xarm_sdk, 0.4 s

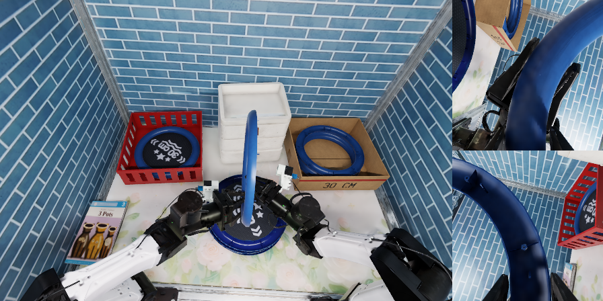R 306 5 256, 60 79 15, 26 -2 -97, 37. L 233 19 257, 47 -87 -16, 29 -1 96, 37. Camera -76 72 885, 62 1 -79, 5 -100 3
right.set_servo_cartesian([306.2, 5.4, 256.1, -81.2, -12.4, -39.2])
right.set_gripper_position(359)
left.set_servo_cartesian([233.1, 19.4, 257.3, 99.3, 14.4, 30.6])
left.set_gripper_position(359)

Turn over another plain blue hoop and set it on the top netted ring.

right.set_servo_cartesian([305.2, 4.5, 253.8, -81.7, -12.0, -38.9])
right.set_gripper_position(690)
left.set_servo_cartesian([231.9, 19.2, 256.0, 99.5, 13.7, 30.1])
left.set_gripper_position(302)
